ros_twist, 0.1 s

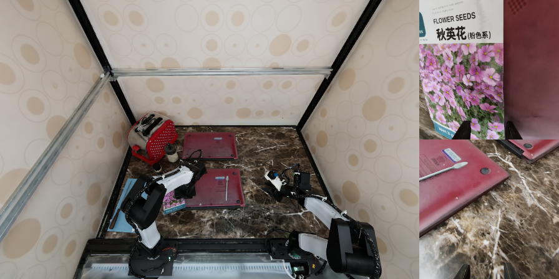R 267 -224 71, 48 62 -61, 79 -61 0, 33. L 228 206 38, -3 31 -95, 16 -93 -32, 32. Camera -105 66 907, 63 0 -77, 0 -100 0

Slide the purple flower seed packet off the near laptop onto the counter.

right_twist: {linear: {x: 0.000, y: 0.000, z: 0.000}, angular: {x: 0.00, y: 0.00, z: 0.00}}
right_gripper: {position: 0.034}
left_twist: {linear: {x: 0.006, y: 0.000, z: -0.001}, angular: {x: -0.13, y: -0.03, z: -0.02}}
left_gripper: {position: 0.032}
